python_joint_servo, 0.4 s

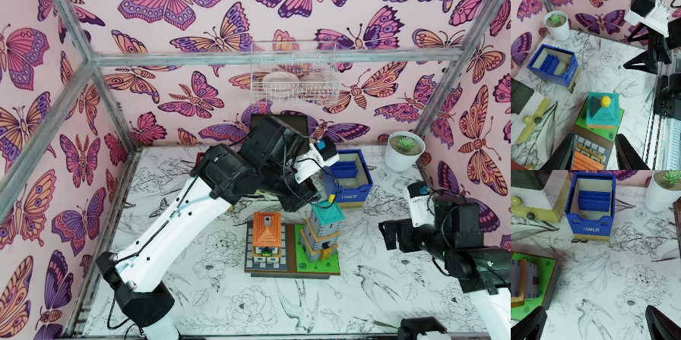R joints 4 45 56 -56 -2 -3, 234 -280 254, 71 9 -70, 13 -99 0, 93. L joints -49 98 123 -69 15 15, 249 -46 387, 26 -70 -67, -94 -35 -1, 37. Camera -123 71 906, 64 0 -77, -1 -100 -1
right.servo_j([0.073, 0.777, 0.974, -0.971, -0.039, -0.048])
right.gripper.move(0.093)
left.servo_j([-0.856, 1.709, 2.140, -1.198, 0.254, 0.263])
left.gripper.move(0.037)

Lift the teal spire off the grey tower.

left.servo_j([-0.880, 1.750, 2.146, -1.174, 0.269, 0.275])
left.gripper.move(0.036)
